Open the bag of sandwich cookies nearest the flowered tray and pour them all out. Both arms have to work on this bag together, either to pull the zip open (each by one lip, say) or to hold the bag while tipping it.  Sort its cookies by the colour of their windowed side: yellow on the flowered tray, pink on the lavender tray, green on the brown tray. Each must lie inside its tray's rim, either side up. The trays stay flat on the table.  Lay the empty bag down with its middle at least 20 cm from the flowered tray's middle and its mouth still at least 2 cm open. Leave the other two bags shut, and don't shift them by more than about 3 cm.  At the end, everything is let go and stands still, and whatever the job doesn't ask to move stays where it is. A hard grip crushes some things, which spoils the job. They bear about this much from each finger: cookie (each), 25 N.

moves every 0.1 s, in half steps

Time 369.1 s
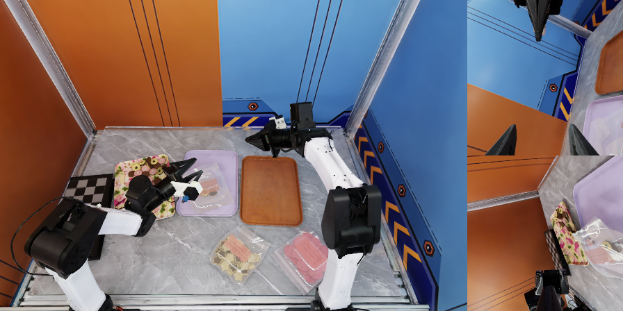C550 R510658399415539534534592478000 L471667383574493566531592476049

R501486482
R503490488
R501494494
hold
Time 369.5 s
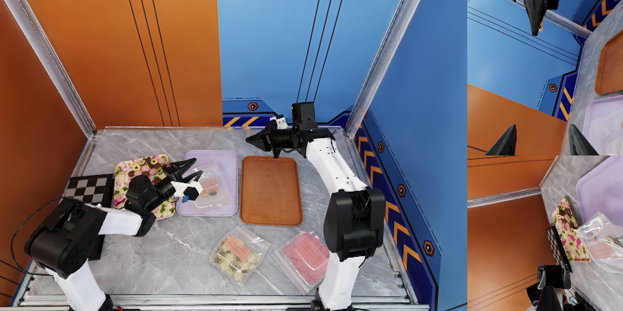C550 R510656397414538533533592479000 L471668383574493566531592476049

R500504500
hold
hold
L500502500500500500490
hold
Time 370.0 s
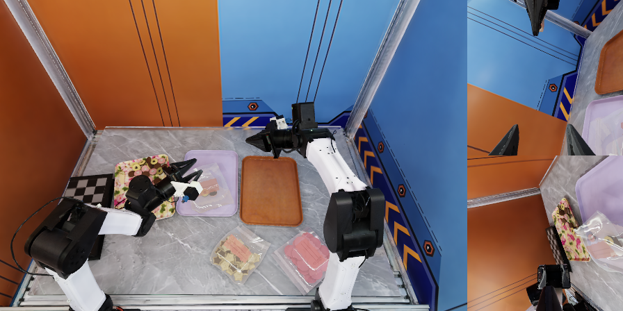C550 R510656397414538533533592478000 L471668383574493566531592476042

L500502500500500500484
L500502500500500500484
L500502500500500500484
L500502500500500500484
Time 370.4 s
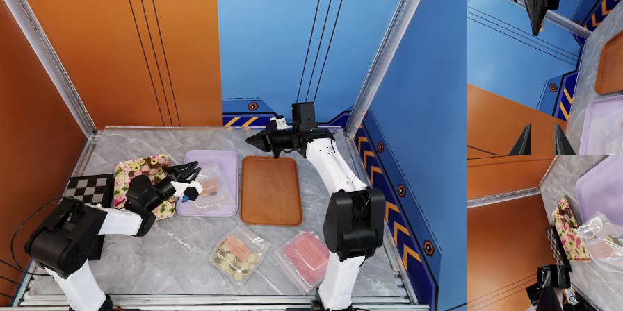C550 R510656397414538533533592478000 L471668383574493566531592476019

L500502500500500500486
L500502500500500500489
L500502500500500500493
hold
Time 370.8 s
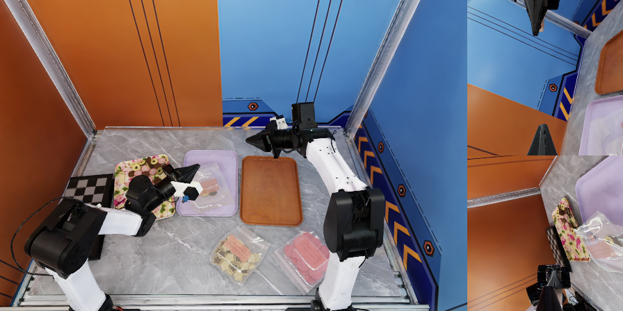C550 R510656397414538533533592478000 L471668383574493566531592476000

hold
hold
L502502509490502500540
L503502518480504497540
L509516546451506491524
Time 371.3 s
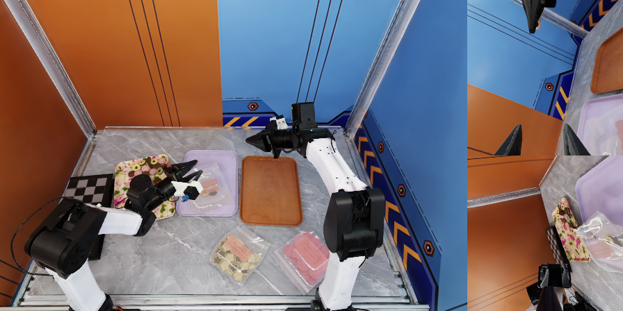C550 R510656397414538533533592478000 L471669384575496566531590470039

L515520571430508487500
L516542592397508479500
L516576598368508476500
L507600580348506473500
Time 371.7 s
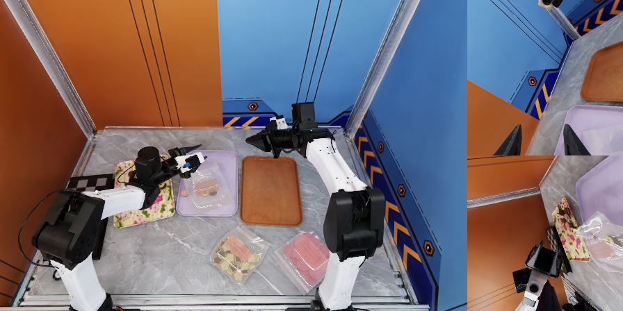C550 R510656397414538533533592478000 L473669401577513562539568437039

L500604557343502472500
L493596528344496471500
L491582512350492472500
L485570494353486473500
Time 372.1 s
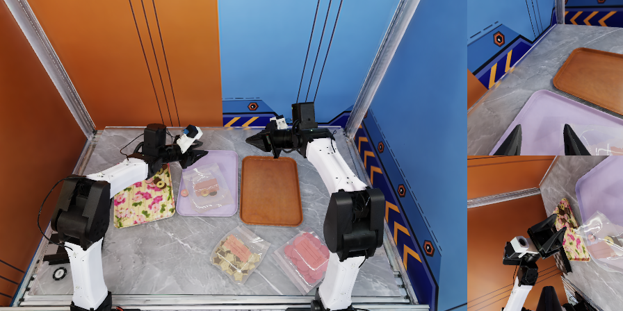C550 R510656397414538533533592478000 L472679412579540547548508413039

L484558485355482473500
L479546471353478473500
L478538464350474472500
L475528453353470473500
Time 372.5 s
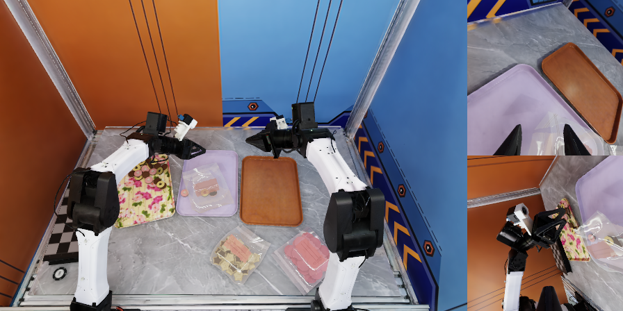C550 R510656397414538533533592478000 L469685415580553527556449434039

L475522446357470475500
L482520446380476479500
L490516453402480483500
L496512458434490489500
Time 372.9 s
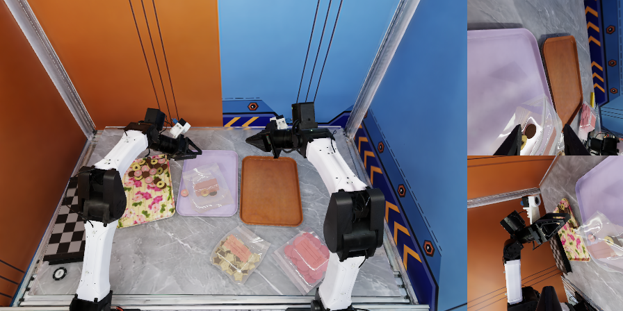C550 R510656397414538533533592478000 L466689411582556510557421477039

L501502467458496491500
L503494478477500492500
L502490483487500492500
L502490489492502493500
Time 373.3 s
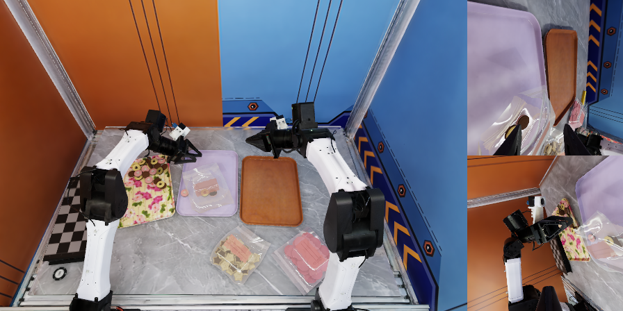C550 R510656397414538533533592478000 L466689409583556505556418487039

L503492490494502495500
L501494492495502496500
L499494496
hold
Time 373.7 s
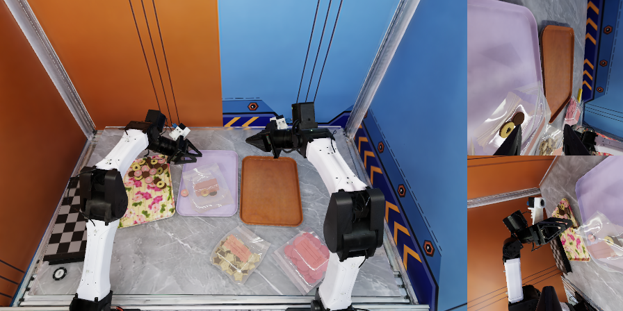C550 R510656397414538533533592478000 L466688408584555503555417489039

hold
L498504501
L500504503
hold
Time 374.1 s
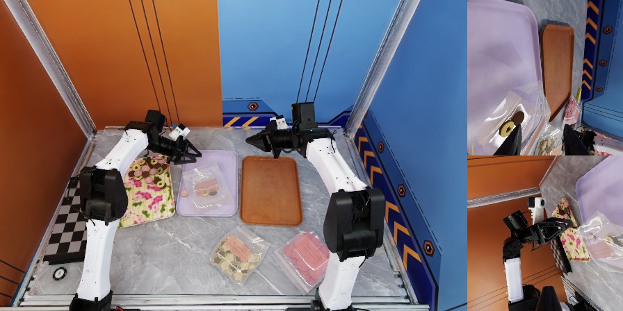C550 R510656397414538533533592478000 L466689408584554503554417490039

hold
hold
hold
L511508502502500499487
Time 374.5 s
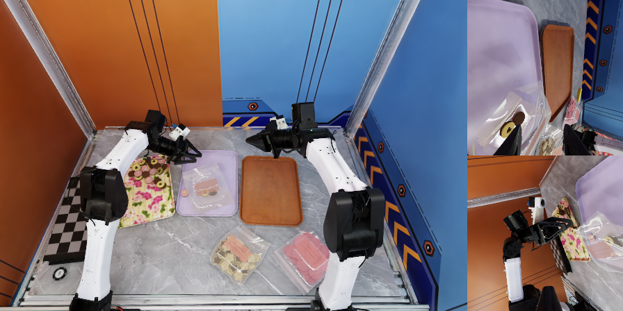C550 R510656397414538533533592478000 L466689408584554503554417489037

L523518501500502497487
L543536501500502497492
L559552499
L568558497
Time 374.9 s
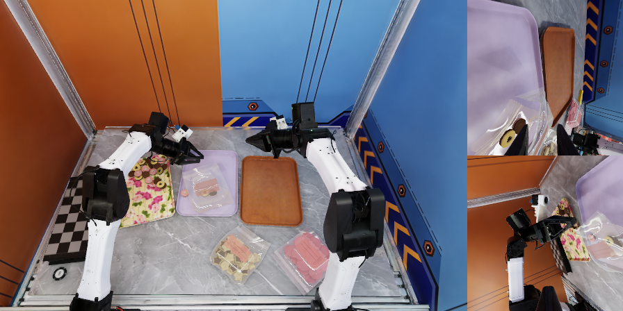C550 R510656397414539533533592478000 L470692408584554503554416488027

L570552498
L552538503
L535530507
L519522508
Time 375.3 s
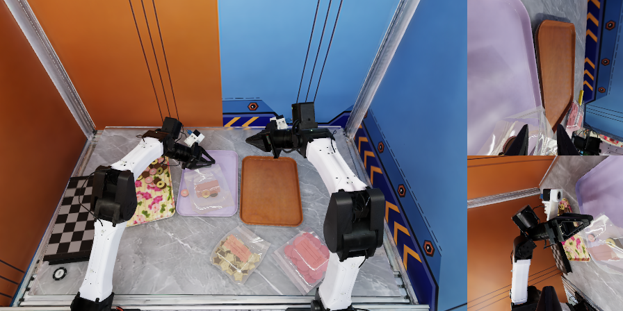C550 R510656397414539533533592478000 L479696407585552501552415487027

L511522504
L505520504497496502500
L503522500495496504500
L503522500495496504500
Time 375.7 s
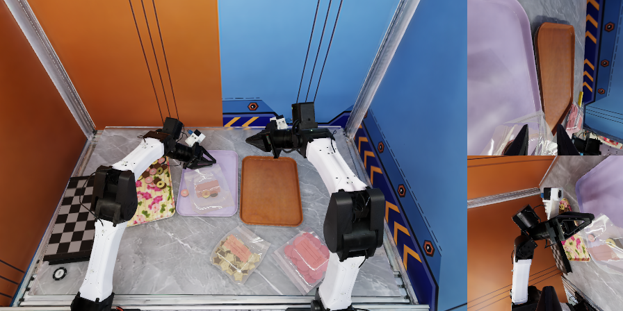C550 R510656397414539533533592478000 L479697408586552502551415488027

L504518499
L500516500
L500512500
L498506501
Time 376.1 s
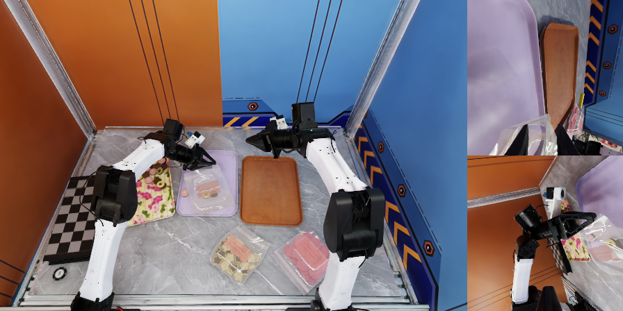C550 R510656397414539533533592478000 L479699408585553503553416490027

hold
hold
hold
hold
L505498494496512501500
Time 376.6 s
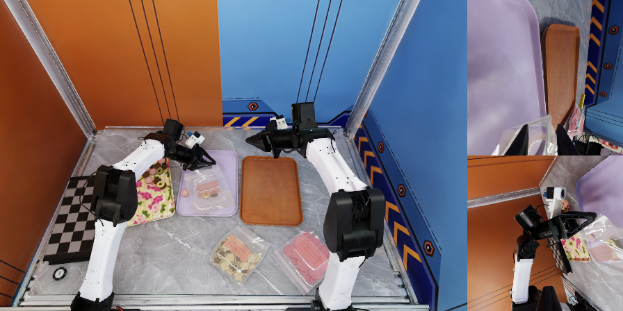C550 R510656397414539533533592478000 L479699408585553503553416490027

L509500488490520503500
L509498486490520503500
L503496470488516501474
L501494462487512500474
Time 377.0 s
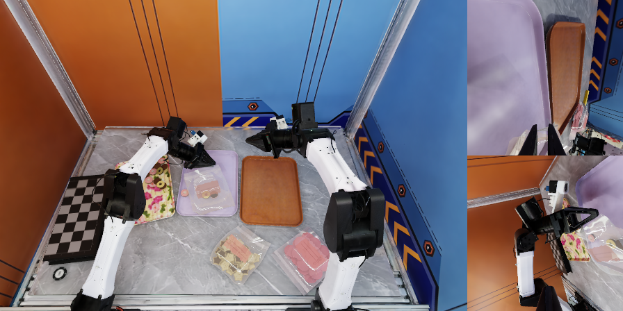C550 R510656397414539533533592478000 L480701410583556496555417489005

L504486472492508496490
L505482484496506495500
L508482487498506494500
L506482491499504496500
